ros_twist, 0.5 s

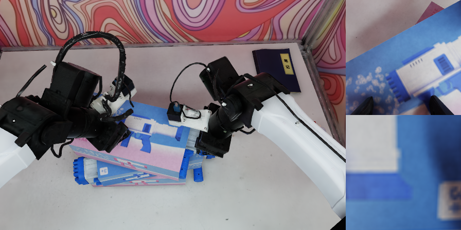R 299 -108 168, 8 28 -96, 96 -29 -1, 59. L 319 96 220, 39 -37 -84, -70 -71 -1, 65. Camera 20 -17 795, 49 -3 -87, -3 -100 2

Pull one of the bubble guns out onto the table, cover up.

right_twist: {linear: {x: -0.031, y: -0.098, z: 0.006}, angular: {x: 0.01, y: 0.00, z: 0.02}}
right_gripper: {position: 0.018}
left_twist: {linear: {x: 0.001, y: 0.000, z: -0.001}, angular: {x: 0.00, y: 0.00, z: 0.01}}
left_gripper: {position: 0.065}
